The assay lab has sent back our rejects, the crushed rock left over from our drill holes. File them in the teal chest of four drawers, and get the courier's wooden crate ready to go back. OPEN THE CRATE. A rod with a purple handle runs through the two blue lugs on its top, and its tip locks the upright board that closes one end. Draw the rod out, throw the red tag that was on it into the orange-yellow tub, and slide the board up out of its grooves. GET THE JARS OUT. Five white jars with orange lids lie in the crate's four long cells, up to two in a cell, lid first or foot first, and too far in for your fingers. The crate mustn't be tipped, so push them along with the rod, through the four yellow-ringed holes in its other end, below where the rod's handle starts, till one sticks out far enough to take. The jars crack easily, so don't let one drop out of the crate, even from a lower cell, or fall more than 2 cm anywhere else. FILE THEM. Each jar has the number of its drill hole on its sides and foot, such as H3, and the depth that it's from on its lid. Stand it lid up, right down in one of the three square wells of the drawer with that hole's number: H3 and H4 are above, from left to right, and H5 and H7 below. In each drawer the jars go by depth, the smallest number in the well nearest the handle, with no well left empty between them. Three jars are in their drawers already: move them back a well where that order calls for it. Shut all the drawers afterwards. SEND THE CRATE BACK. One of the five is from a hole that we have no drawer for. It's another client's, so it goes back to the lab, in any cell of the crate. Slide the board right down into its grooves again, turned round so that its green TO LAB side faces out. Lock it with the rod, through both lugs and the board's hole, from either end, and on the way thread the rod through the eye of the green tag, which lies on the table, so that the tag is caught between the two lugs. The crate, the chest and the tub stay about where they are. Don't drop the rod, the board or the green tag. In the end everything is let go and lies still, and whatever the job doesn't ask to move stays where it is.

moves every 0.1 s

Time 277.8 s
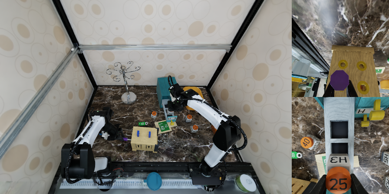C550 R548683371486594531599512509036 L467694322554583486508512599017

R494483516507499504490
R496487514505500502490
R496490513504500502490
R497493513503500502490
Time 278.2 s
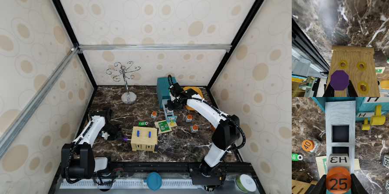C550 R548683372486594531599512509036 L467694322554583486508512599017

R498494513503500502490
R498493513503500502490
R497492511503500501490
R497492511504500501490
